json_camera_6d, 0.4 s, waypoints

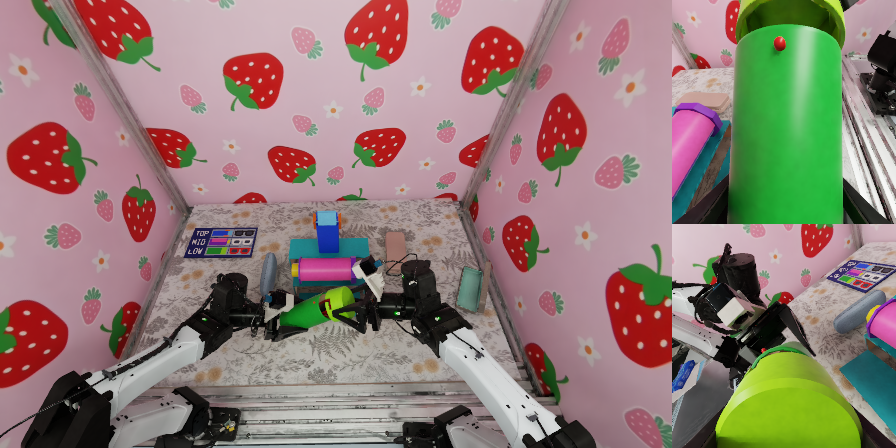R 17 187 687, -94 6 34, 30 -29 91, 75. L -86 232 744, 96 11 27, 7 81 -58, 66. Camera 900, -2 -65 -76
{"right": {"position": [0.017, 0.187, 0.687], "rotation": [-0.155, -0.955, -0.253, 0.304, -0.290, 0.907], "gripper": 0.075}, "left": {"position": [-0.086, 0.232, 0.744], "rotation": [0.287, -0.575, -0.767, 0.071, 0.811, -0.581], "gripper": 0.066}}

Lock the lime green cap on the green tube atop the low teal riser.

{"right": {"position": [0.007, 0.195, 0.697], "rotation": [-0.158, -0.955, -0.251, 0.314, -0.290, 0.904], "gripper": 0.033}, "left": {"position": [-0.086, 0.232, 0.743], "rotation": [0.287, -0.575, -0.766, 0.071, 0.811, -0.581], "gripper": 0.024}}
